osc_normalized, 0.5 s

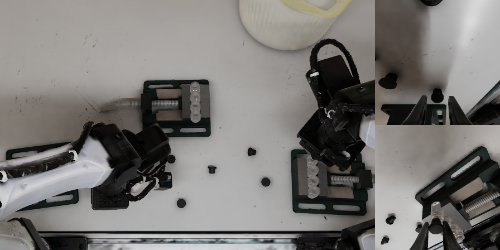R 187 -243 80, -2 0 -100, -66 -75 1, 17. L 126 169 32, -1 24 -97, -100 -7 0, 27. Camera -34 3 878, 33 1 -94, 0 -100 -1

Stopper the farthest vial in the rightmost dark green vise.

[-0.015, -0.003, -0.039, -0.011, 0.050, 0.000, 1.00, -0.005, 0.002, -0.103, -0.002, -0.004, 0.000, 0.41]
